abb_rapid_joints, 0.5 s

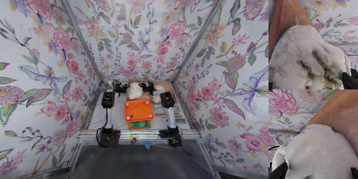R joints 17 138 94 20 -31 60, 578 -34 82, 60 72 -34, 2 -44 -90, 93. L joints -4 132 79 31 44 -64, 560 141 83, 61 -75 -27, 2 -33 95, 93. Camera -127 59 893, 63 0 -78, 0 -100 0
T_ROB_R: MoveAbsJ [16.7,138.2,93.8,20.5,-31.0,60.0], vmax, fine, tool0;
T_ROB_R: g_MoveTo 93.2;
T_ROB_L: MoveAbsJ [-4.3,132.4,79.3,30.6,44.4,-64.5], vmax, fine, tool0;
T_ROB_L: g_MoveTo 93.2;

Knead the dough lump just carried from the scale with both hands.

T_ROB_R: MoveAbsJ [15.4,134.5,91.5,4.7,-27.6,49.6], vmax, fine, tool0;
T_ROB_L: MoveAbsJ [-2.5,123.3,76.1,4.7,41.2,-47.2], vmax, fine, tool0;
T_ROB_L: g_MoveTo 92.9;
